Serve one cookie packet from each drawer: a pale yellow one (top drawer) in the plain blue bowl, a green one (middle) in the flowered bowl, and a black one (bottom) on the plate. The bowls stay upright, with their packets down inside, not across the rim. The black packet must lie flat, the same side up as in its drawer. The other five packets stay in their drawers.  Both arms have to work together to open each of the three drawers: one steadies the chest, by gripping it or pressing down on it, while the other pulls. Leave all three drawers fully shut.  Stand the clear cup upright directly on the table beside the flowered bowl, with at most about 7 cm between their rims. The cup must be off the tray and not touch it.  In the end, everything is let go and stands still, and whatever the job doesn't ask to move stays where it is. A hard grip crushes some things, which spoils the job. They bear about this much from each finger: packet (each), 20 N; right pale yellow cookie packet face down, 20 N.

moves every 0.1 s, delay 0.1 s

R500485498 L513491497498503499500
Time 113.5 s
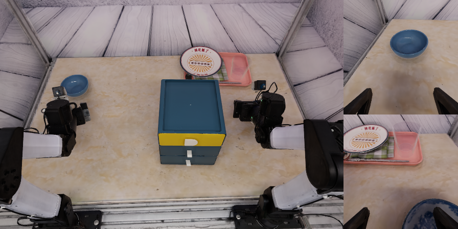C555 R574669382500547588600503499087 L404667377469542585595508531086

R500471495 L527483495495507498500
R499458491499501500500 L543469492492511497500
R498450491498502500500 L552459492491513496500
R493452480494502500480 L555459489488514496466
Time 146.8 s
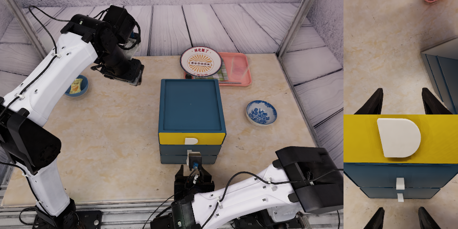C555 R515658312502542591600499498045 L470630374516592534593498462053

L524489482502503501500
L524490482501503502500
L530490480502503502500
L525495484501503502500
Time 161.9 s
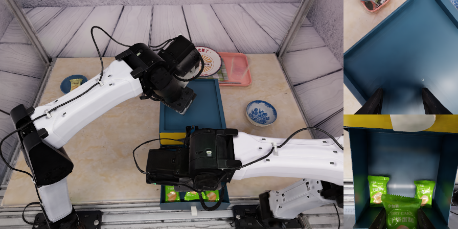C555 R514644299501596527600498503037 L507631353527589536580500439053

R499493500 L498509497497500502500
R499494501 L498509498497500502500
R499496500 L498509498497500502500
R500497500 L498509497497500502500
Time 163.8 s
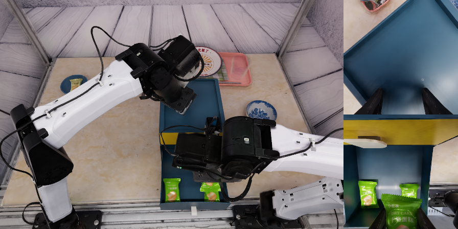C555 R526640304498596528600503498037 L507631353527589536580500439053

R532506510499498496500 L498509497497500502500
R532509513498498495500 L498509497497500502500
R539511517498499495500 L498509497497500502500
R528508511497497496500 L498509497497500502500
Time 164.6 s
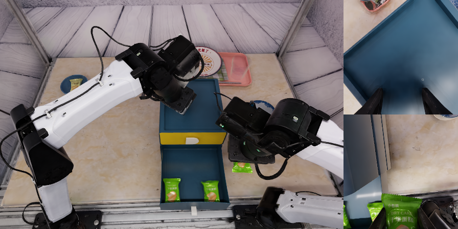C555 R549641316504596529599499488037 L507631353527589536580500439053

R511511521498492501500 L498509497497500502500
R509512526498491501500 L498509497497500502500
R515514534499495501500 L498509497497500502500
R507513527499493501500 L498509498497500502500
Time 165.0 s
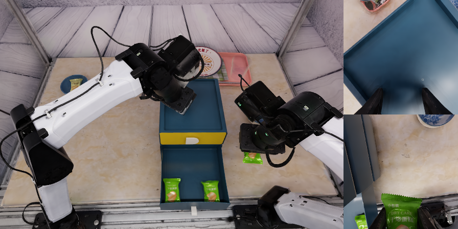C555 R558642322506596528599498486037 L507631353527589536580500439053

R505514530499492502500 L498509498497500502500
R506515534499493503500 L498509497497500502500
R512516541499495503500 L498509497497500502500
R506514533500494503500 L498509497497500502500
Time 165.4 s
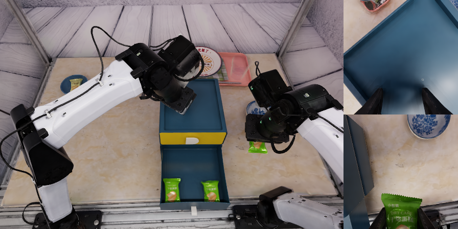C555 R564645331507596527599497485037 L507631353527589536580500439053

R505513534501493503500 L498509497497500502500
R507512537501494503500 L498509497497500502500
R512514543501496503500 L498509497497500502500
R507510537502496504500 L498509497497500502500
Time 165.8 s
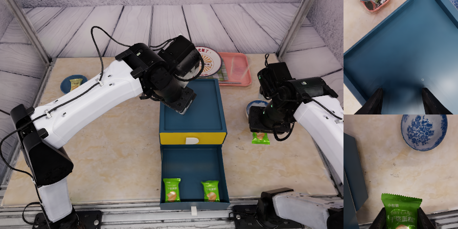C555 R569649340507597524599496486037 L507631353527589536580500439053

R507507539504496504500 L498509498497500502500
R509506542504496504500 L498509498497500502500
R514509547504497504500 L498509497497500502500
R509509538503497503500 L498509497497500502500
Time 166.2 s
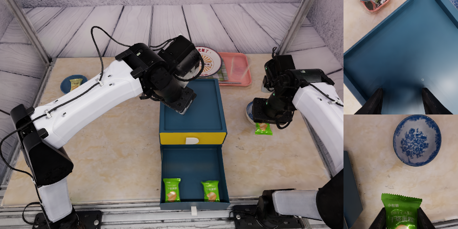C555 R575651349508597524599496485037 L507631353527589536580500439053

R509510538503497503500 L498509497497500502500
R511510540503497503500 L498509497497500502500
R517513546503498504500 L498509497497500502500
R512512537503498504500 L498509497497500502500
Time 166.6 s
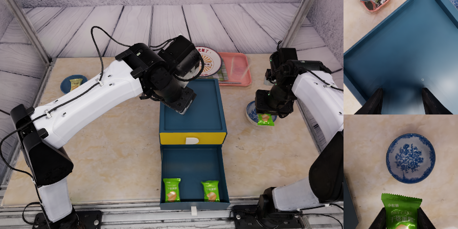C555 R580654359508597524599496484037 L507631353527589536580500439053

R511514536503497504500 L498509498497500502500
R511516537503497504500 L498509497497500502500
R515519542503498503500 L498509497497500502500
R513528536502498503500 L498509497497500502500
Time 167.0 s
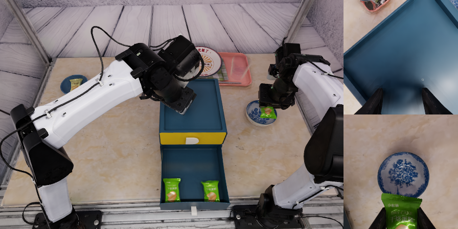C555 R586658368508597524598496483037 L507631353527589536580500439053

R508532529503498503500 L498509498497500502500
R502526521503498504500 L498509498497500502500
R499527515503498504500 L498509497497500502500
R496529509502497504500 L498509497497500502500
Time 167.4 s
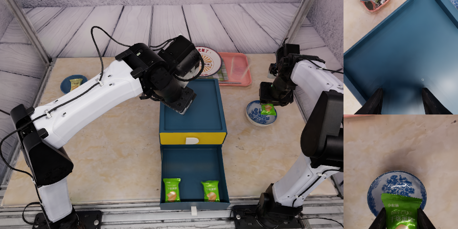C555 R590664375508596525598496482036 L507631353527589536580500439053

R495533506500497504500 L498509497497500502500
R496531506500498504500 L498509497497500502500
R496526506501498504500 L498509497497500502500
R496523505501498504500 L498509497497500502500
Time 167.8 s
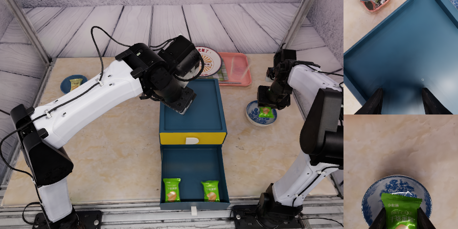C555 R590669375508596525598496482036 L507631353527589536580500439053

R496521505501498504500 L498509497497500502500
R496521505500498504500 L498509498497500502500
R495523504500498504500 L498509498497500502500
R495524502499498504500 L498509497497500502500
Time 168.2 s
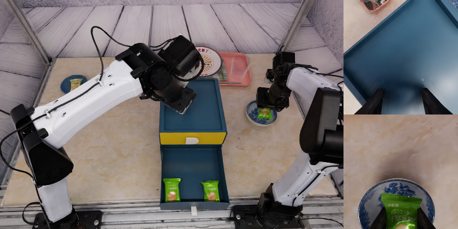C555 R590672376508596526598497482036 L507631353527589536580500439053

R495522502499498504500 L498509497497500502500
R495518502500498504500 L498509497497500502500
R495516502500498504500 L498509497497500502500
R495515501500498504500 L498509497497500502500
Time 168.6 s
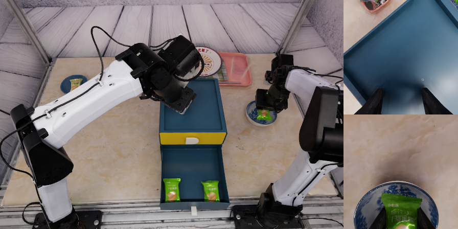C555 R590674376508596526598497482036 L507631353527589536580500439053

R495513502500498504500 L498509498497500502500
R495513502499498504500 L498509498497500502500
R495512501499498503500 L498509497497500502500
R497509500 L498509497497500502500
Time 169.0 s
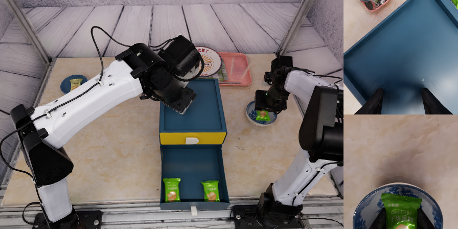C555 R589676377506596526599498483036 L507631353527589536580500439053

R498504500 L498509497497500502500
L498509497497500502500
L498509497497500502500
L498509497497500502500
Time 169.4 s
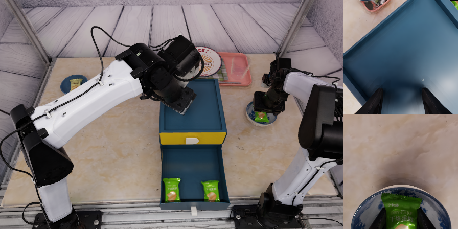C555 R589678377504596526599500484036 L507631353527589536580500439053

L498509498497500502500
R500500500500500500522 L498509497497500502500
R501500500500500500522 L498509497497500502500
R501500500500500500512 L498509497497500502500
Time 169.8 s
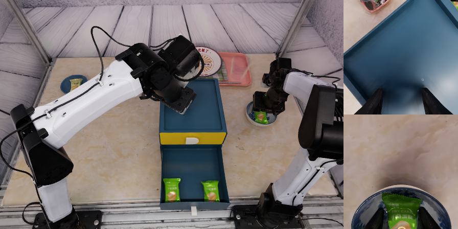C555 R589678377504596526599500484051 L507631353527589536580500439053

L498509498497500502500
L498509498497500502500
L498509497497500502500
R500484500 L498509497497500502500
R500468500 L498509497497500502500
R498456496 L498509497497500502500
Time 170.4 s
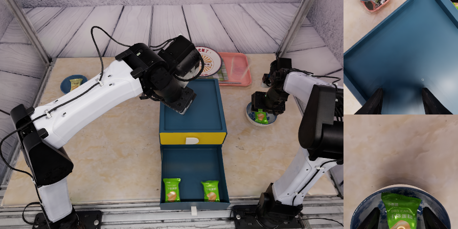C555 R589677376504597525599500484057 L507631353527589536580500439053

R496449492502498500500 L498509497497500502500
R489454477501497500500 L498509497497500502500
R484458466501496500500 L498509498497500502500
R482464462501495500500 L498509497497500502500
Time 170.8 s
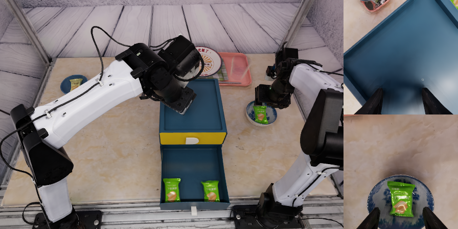C555 R588666375504596527599500485057 L507631353527589536580500439053

R478473458500495500500 L498509497497500502500
R476480456499495500500 L498509497497500502500
R475482455499496500500 L498509498497500502500
R481485466 L498509497497500502500
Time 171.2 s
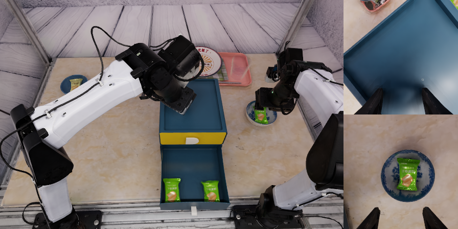C555 R583658363503596528600500490057 L507631353527589536580500439053

R482485466500499500500 L498509497497500502500
R481487464499499500500 L498509497497500502500
R478487457 L498509498497500502500
R484488465 L498509497497500502500
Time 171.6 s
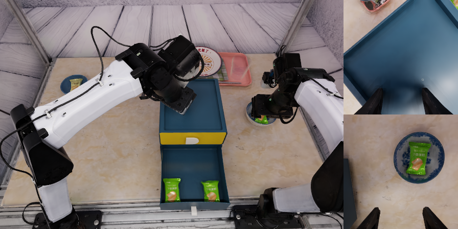C555 R576654354501596528600501495057 L507631353527589536580500439053

R485489465499501499500 L498509497497500502500
R483491463 L498509497497500502500
R479490457498501499500 L498509497497500502500
R486490465 L498509498497500502500
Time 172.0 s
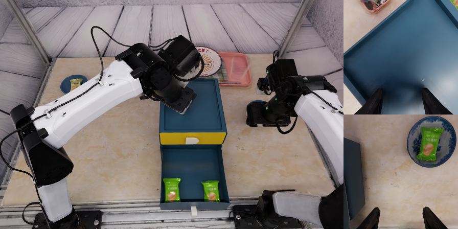C555 R569651344499596528600501499057 L507631353527589536580500439053

R488491464499503498500 L498509498497500502500
R486494462498503498500 L498509497497500502500
R481493457498502498500 L498509497497500502500
R489493465499504498500 L498509497497500502500
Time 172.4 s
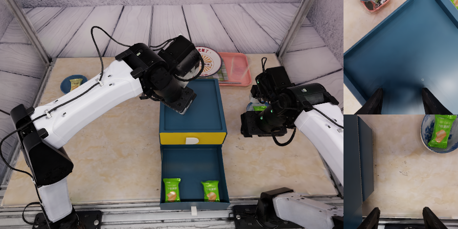C555 R562648335498596528600502503057 L507631353527589536580500439053

R491494466499505498500 L498509497497500502500
R489495464499505497500 L498509497497500502500
R484494459499504497500 L498509497497500502500
R492495468500506498500 L498509498497500502500
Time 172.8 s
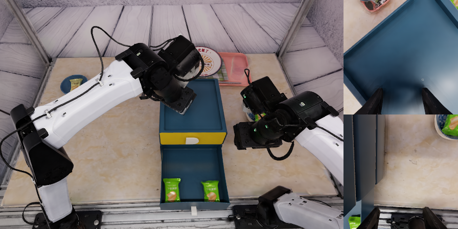C555 R554646324497596527600502507057 L507631353527589536580500439053

R495494470501509498500 L498509498497500502500
R493493470502509498500 L498509497497500502500
R486491465502506498500 L498509497497500502500
R494490475503508499500 L498509497497500502500
